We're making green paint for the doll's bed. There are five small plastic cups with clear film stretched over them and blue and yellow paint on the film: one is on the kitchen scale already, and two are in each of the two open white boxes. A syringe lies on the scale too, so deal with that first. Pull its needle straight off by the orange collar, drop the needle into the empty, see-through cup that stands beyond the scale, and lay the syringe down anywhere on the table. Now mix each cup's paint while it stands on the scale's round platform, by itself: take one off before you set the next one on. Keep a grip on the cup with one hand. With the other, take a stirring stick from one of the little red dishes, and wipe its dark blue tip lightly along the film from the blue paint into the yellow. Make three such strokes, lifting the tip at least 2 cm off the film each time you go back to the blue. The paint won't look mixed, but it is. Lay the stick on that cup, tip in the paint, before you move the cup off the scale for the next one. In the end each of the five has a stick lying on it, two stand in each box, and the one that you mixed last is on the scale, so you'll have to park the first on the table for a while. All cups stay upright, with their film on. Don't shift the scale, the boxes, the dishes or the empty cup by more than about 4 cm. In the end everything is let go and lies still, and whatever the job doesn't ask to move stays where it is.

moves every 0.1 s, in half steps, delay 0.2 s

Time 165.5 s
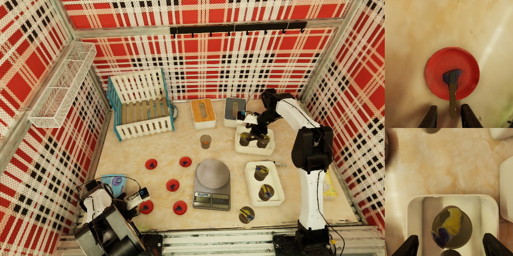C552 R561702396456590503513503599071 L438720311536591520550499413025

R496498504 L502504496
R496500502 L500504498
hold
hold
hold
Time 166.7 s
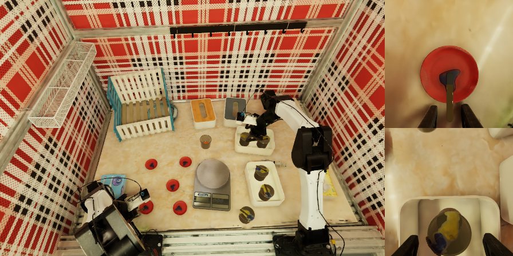C552 R561706397455589505514502599071 L439721310535591519549499413025

R496534508504498500500
R496520502502498500487
R496512496498498500487
R496504494498498500482
R496500498500498500488
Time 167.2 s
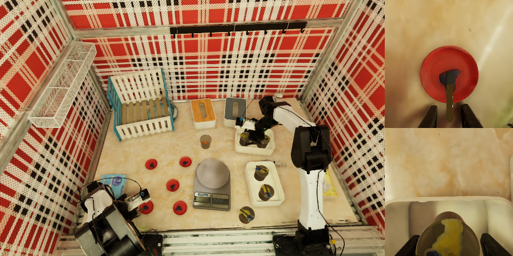C552 R561713397455589506515501599062 L439721310535591519549499413025

R498482490496498500494
R499466482492498500495
R500418468486498497495
R502372460482498497505
R489358469492502498500
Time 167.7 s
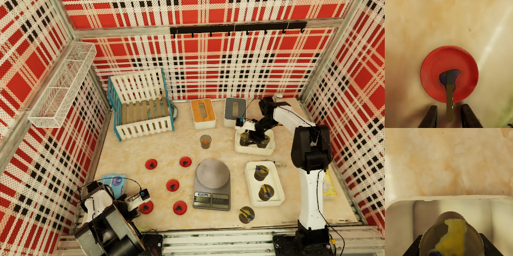C552 R561712396455589503514504599053 L439721310535591519549499413025

R479368473498504500500
R444404453506510500500
R414416448518514503500
R392432423522516503500
R386444422524516503500
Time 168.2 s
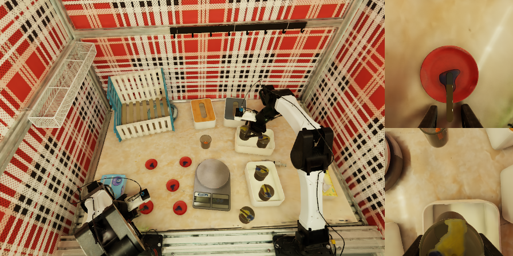C552 R556695391455589501517508598053 L439721310535591519549499413025

R390464421520520503500 L500502500
R398478421516522503500 L500504500
R398490421514522503500 L500504500500500500475
R396492423516522505500 L500502502502500500475
R409508444520516507500 L498500502502500500491
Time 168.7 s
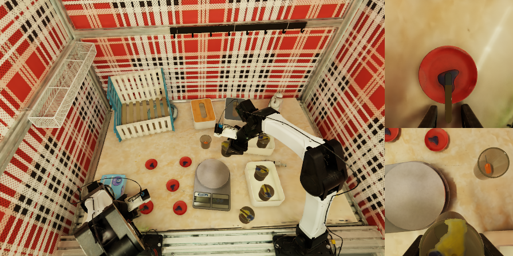C552 R532692366455589503519506598053 L439722310536591519549498413017

R424524464522512509500 L500500502
R458532492520506507500 L502482500
R482530509518502505500 L504464498500500498500
R495514520516502505500 L502418500502508504496
R501508520512502501500 L500376506506518508496
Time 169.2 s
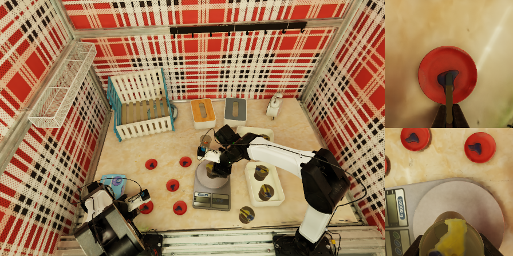C552 R517703349456590504520506598053 L439721310536591519549499413005

R507508514508502498514 L521346489500532508496
R512508509506502494500 L550340458488544501496
R512506507504502494526 L567354471490546508496
R509496512506502496518 L568364497497540514496
R493482522513500517509 L582394548517536521496
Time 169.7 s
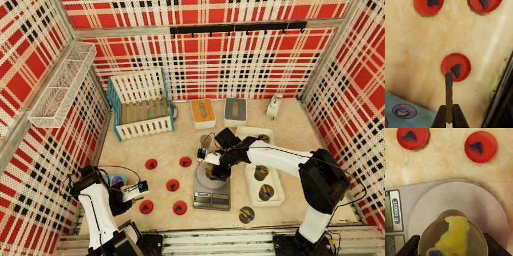C552 R517705349455589505520505598069 L440696313531593519531509405005

R479470529520498537500 L588418586531528524496
R466450532531496568500 L609452603539538520496
R458416542542494592500 L620464622549544514496
R456388542551494611500 L632474623552552508496
R456370542556492621500 L640472621554560505496
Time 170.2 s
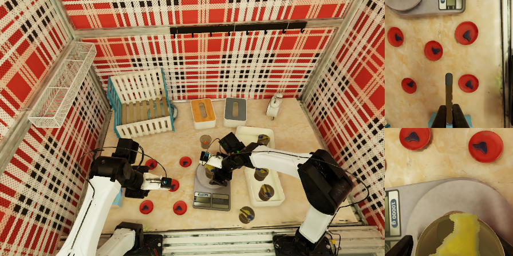C552 R517709347443582506519506598083 L461680321527594518486522404005

R468376533555492615500 L647464615556562497496
R481378527553494611500 L653460613554564493496
R497444520530500578490 L655464610551560488496
R516512509510506549490 L657468606549558486496
R514508509507506528494 L645482599543548484496
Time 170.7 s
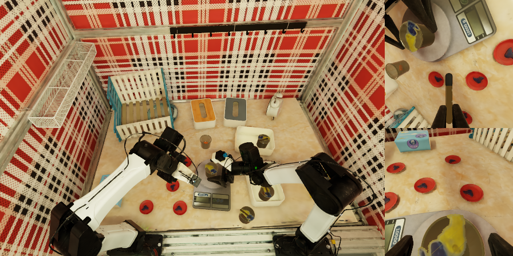C552 R514703349409539516518501598081 L489681337533592523445538425005

R501470518515506521500 L634494591539540482496
R499464522511506513500 L587512558523524485496
R499470518510506508500 L549522530511514488496
R501478516508506506500 L525506515506506490496
R501480516510506506500 L518498509504504490496
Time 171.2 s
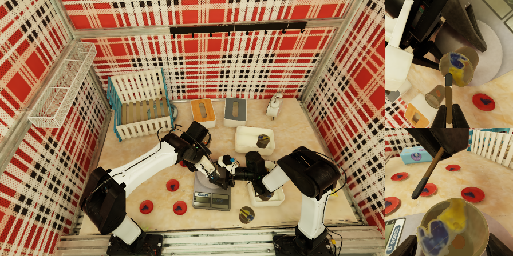C552 R516707349405526517519504598073 L510687350541587526429549449005

R501482516508504504500 L518492509504502492496
R503488514506504502500 L518490509504502492496
R504494510 L516490509504502492496
R500496506 L516490509504500492496
R498496504 L514492507502500492496
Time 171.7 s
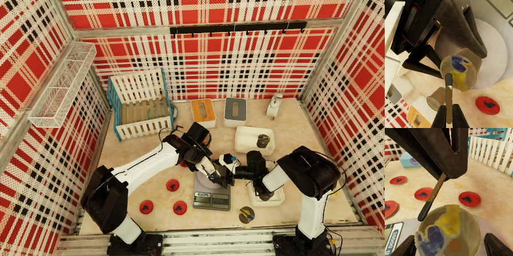C552 R516705350405523519520502598073 L510688351542587526429550450005

R498496504 L510496504
L506498502
hold
hold
hold
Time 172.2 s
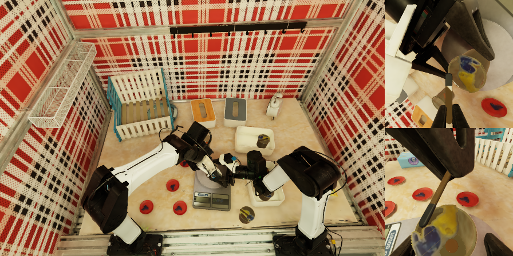C552 R516705350405523520521502598073 L512687352546585527430553452005

hold
hold
hold
hold
hold
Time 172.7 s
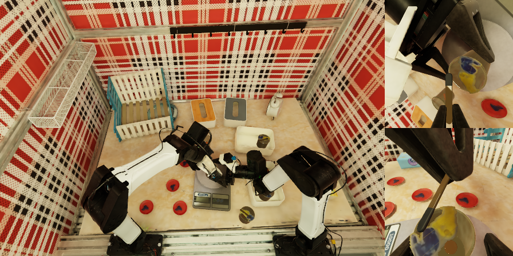C552 R516705351405523520521501598073 L512687352546585527431553451005

R492500502
R484500503
R486500503
R490504500
R494510496
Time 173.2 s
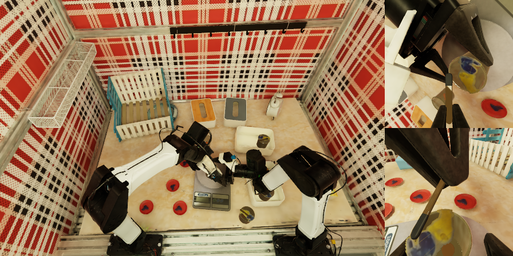C552 R515704352405522521521501598073 L512687352546585527431553451005

R496510496
R496510496
R496510494
R496510494
R498510496
R500510498
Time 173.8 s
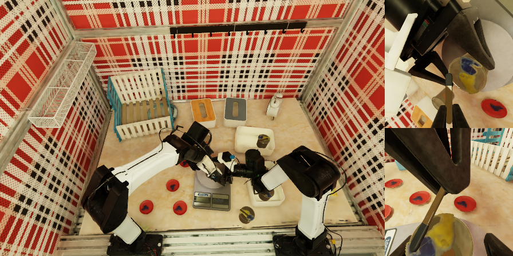C552 R514703352405522521521500598073 L512687352546585527431553451005

R502508500
hold
hold
hold
R500500500500500500481 L496516498496500504496
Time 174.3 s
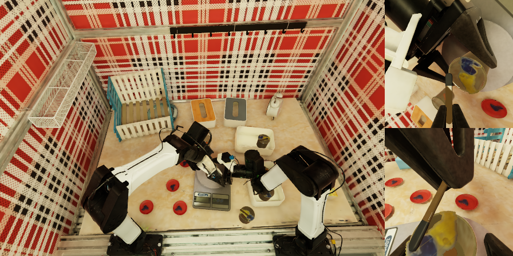C552 R514705352405523520521501598073 L512687352546585527431553451005

R500500500500500500481 L490532496494500508496
R500500500500500500483 L492544496490500510496
R500500500500500500492 L494550496489500512496
R500500500500500500495 L498542500492500510496
R500502500500500500495 L498534500492500508496
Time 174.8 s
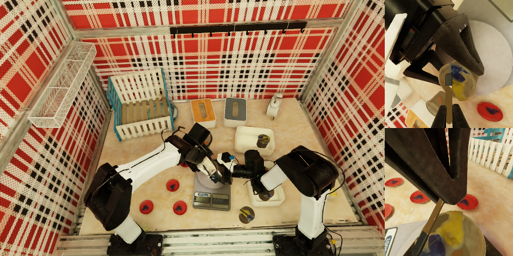C552 R514705352405523520521501598052 L512692351543587524429549449005

R500502500500500500495 L490518508496498504496
R500502500500500500506 L481510515500494504496
L467508526500488504496
L454508536500484504496
L448508540502482506496
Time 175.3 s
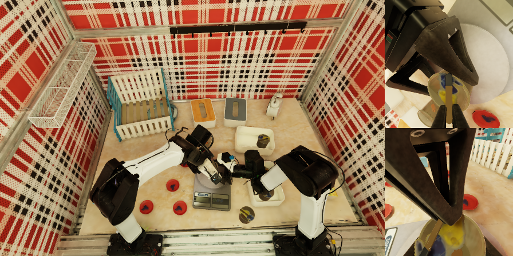C552 R514705352405523520521501598052 L512696351542589520428545448005

L448508540504482508496
L459482528510486504496
L469456517516490499496
L486436501520498497496
L505420488524504491496
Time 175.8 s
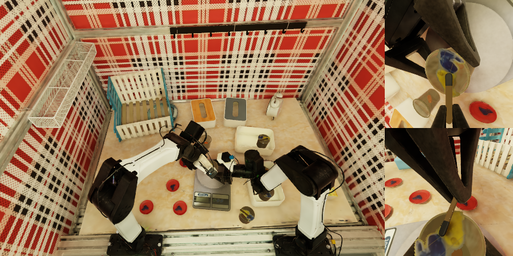C552 R514705352405523521522501598052 L507696356542588522433546442005

L523450479516510497496
L535490472506514502496
L529532477496512510496
L516554491491506514496
L504552502491502514496
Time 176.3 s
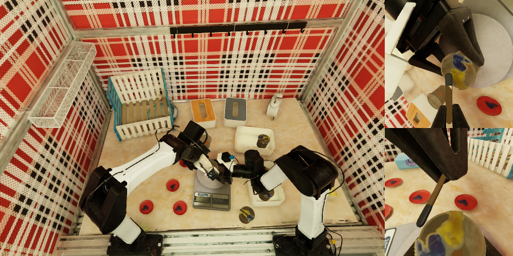C552 R514705352405523521522501598052 L510689352545585526432552449005

L500538506495500512496
L493514514500496506496
L483508517502494506496
L469508529502488506496
L458508536502486506496
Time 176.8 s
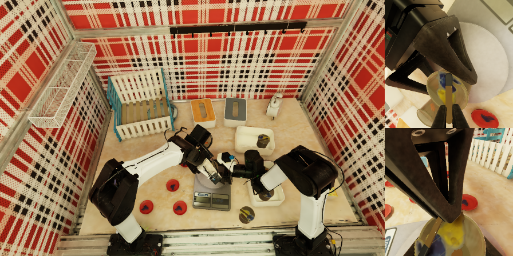C552 R514705352405523520521501598052 L512696351542589520428546447005

L452506542502482506496
L448508544504482508496
L454482536512484505496
L467456520516490501497
L486436503522496497497
L504420490524504493497
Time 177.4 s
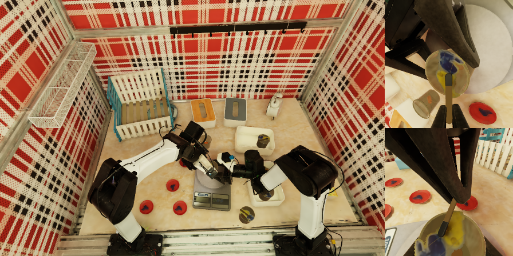C552 R514705352405523520521501598052 L507696355542588522433547442005

L521450479516510497496
L534492470506514502496
L529532477496512510496
L517554489489506514496
L504556500489502515496
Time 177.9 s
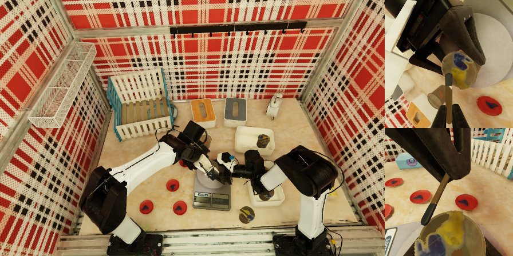C552 R514705352405523520521501598052 L510688352546585526432552449005

L500540506493500512496
L491512514500498506496
L481508519502494506496
L469506529502488506496
L458506536502484506496
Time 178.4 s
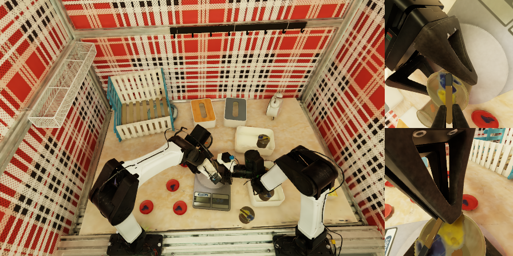C552 R514705352405523520521501598052 L512696351542589519428545447005

L450506542504482506496
L446506545504482508496
L454478538512484507496
L465450522518490501496
L506442490520504499496
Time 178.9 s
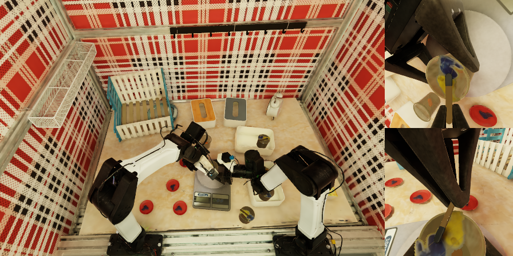C552 R514705352405523520521501598052 L508696355543588521432546443005

L542438468520516495497
L539454470516516497496
L527472481510510498496
L504476504510500500496
L495476512510498500496
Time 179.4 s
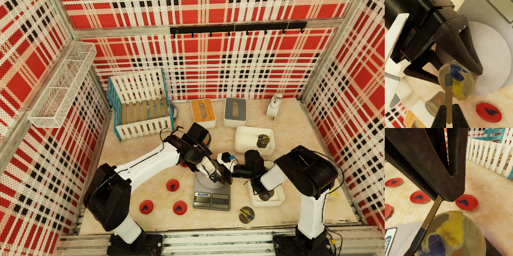C552 R514705352405523520521501598052 L512691351545586523430550449005

L495476512510498498496
L495476512508498498496
L498476510508498498496
L498478510508500498496
L500484508
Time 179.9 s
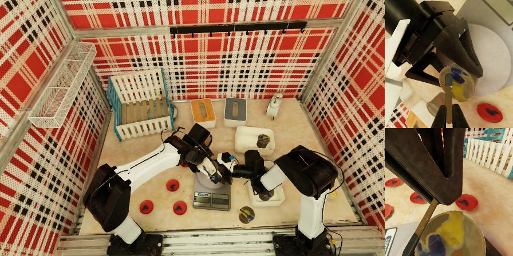C552 R514705352405523520521501598052 L512690351545586524430551450005

L500492504
hold
hold
hold
L496502506500498500496
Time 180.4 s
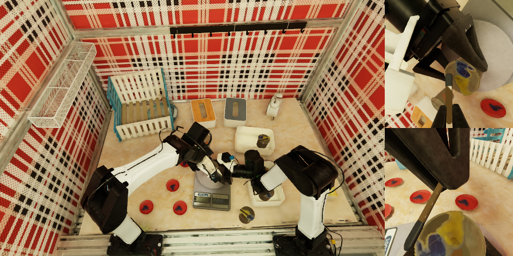C552 R514705352405523520521501598052 L512688351545585527430553452005

L494502510498496500496
L494502510
L498502506
L500506500
L502508498
L502508498
L502508498
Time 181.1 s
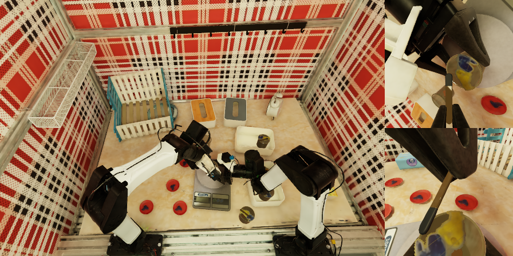C552 R514705352405523520521501598052 L511687353545585528431553451005

L502508498
L502508498
L502508498
L502508498
L502508498
L502506498
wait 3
L502516498496500502496
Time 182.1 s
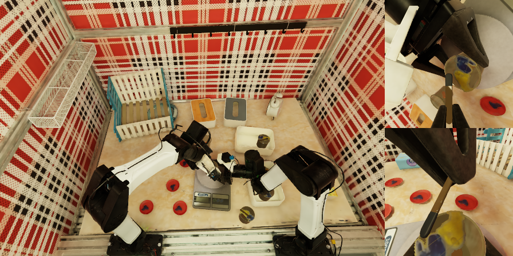C552 R514705352405523520521501598052 L511688353544585527431552451005

L502532498492500506496
L504544498490500508496
L504546498490500508496
L504532498492500506496
L502522498
L504510500498500502514
L502508498498500502506
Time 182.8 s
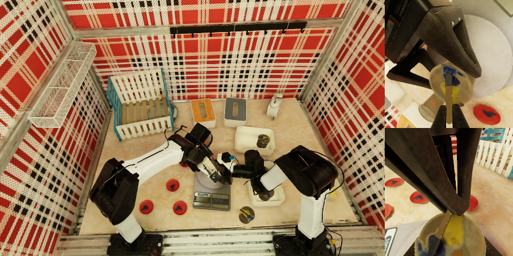C552 R514705352405523520521501598052 L511695353540589522428545447005

L502502498500500500515
L502492498502500498508
L502482498504500496506
L502474498506500494500
R500500500500500500514 L502460498510500492500
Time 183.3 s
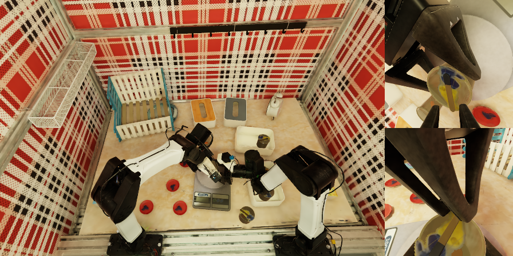C552 R514705352405523520521501598052 L511697353539589521428544447021

L500444496515500489500
R500498500502500500509 L496434490508500492500
R498488504506500504500 L491434484502500498500
R498484504508500504519 L467436470484488505500
R498482504508500504519 L444434457467478510500
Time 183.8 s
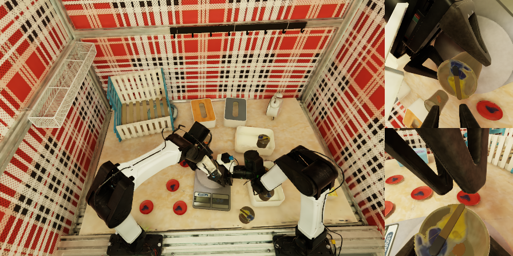C552 R515707351405526519521504598064 L511691353542587524429549449021

R498474502504500502510 L403436441443454509511
R500466500498500498500 L371442428422434506511
R506446494490502490500 L363452429414426496514
R513426489485506481500 L377456430413426486509
R531432471485512469500 L387456436421434472505
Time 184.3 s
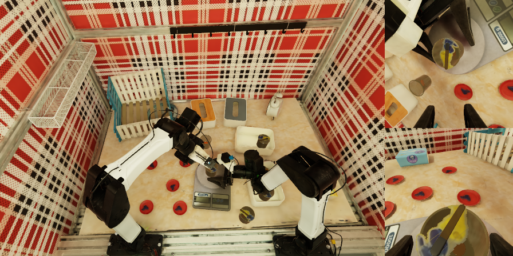C552 R515705351406527519521505598083 L498679350535593512444531423033

R548452454486518457500 L393454441430440465500
R588504414477530435494 L408470464453456472500
R622546384468538414494 L427480484477472483500
R645566367462548406492 L467488488492490490500
R657574367461554404495 L491492486496500494500
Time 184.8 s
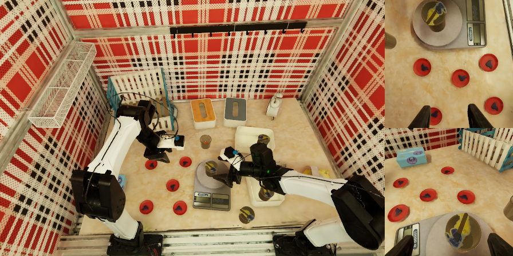C552 R522689343414543527532504595080 L472673348546589496488501401039

R656570373460558412500 L503494484496504494500
R652554383464560420500 L505494482496504496500
R617542402471554441500 L505494482496504496500
R584532416476548461500 L505494484496504496500
R541532448485528479500 L505494486
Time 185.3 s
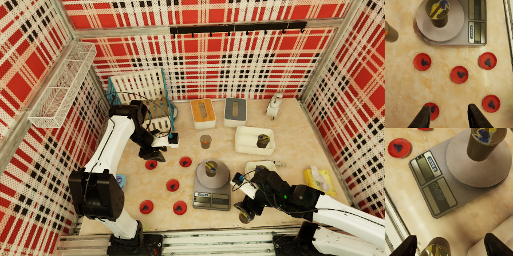C552 R543697315452582530553500585074 L470672348548588496491500400039

R507526472492510494500 L502496490
R496516492 L500496494
R496506500 L500498496
R492496502502502506500
R494494504504502506500
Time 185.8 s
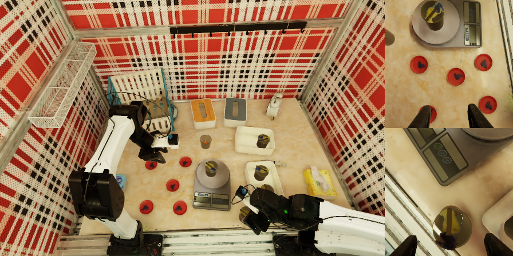C552 R548702305466590526561500580074 L470672346549587494490499401039

R496496504
R496494504
R496492504
R498494502
R500496502
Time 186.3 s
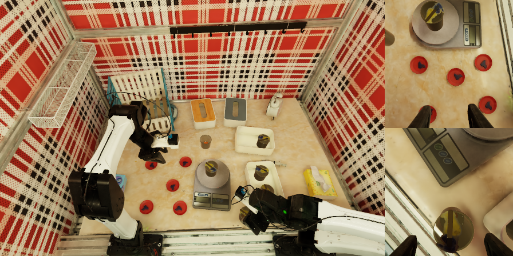C552 R548703305465590527561500579074 L470671346550587494490499401039

hold
hold
hold
hold
R498510502500498500500
